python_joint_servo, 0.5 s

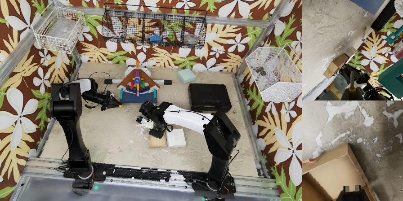R joints 54 106 76 -56 6 -18, 214 -27 54, 10 -1 -99, 94 -31 10, 20. L joints 7 118 77 -66 66 -15, 340 195 92, -2 -92 -39, 56 -33 76, 11. Camera -158 2 876, 57 2 -82, 8 -100 3
right.servo_j([0.945, 1.847, 1.319, -0.974, 0.097, -0.310])
right.gripper.move(0.020)
left.servo_j([0.125, 2.067, 1.341, -1.151, 1.158, -0.255])
left.gripper.move(0.011)

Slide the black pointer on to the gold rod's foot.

right.servo_j([0.955, 1.842, 1.323, -0.600, 0.255, -0.139])
right.gripper.move(0.017)
left.gripper.move(0.000)
